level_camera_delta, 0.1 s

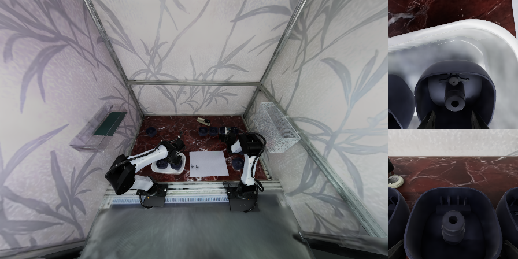R 306 827 628, -3 34 94, 100 0 3, 91. L -126 788 323, 3 100 9, 96 0 -28, 38. Camera 867, 2 78 63, 100 -2 0

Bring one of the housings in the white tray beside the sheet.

R499476470504500500499 L505520504500501500499
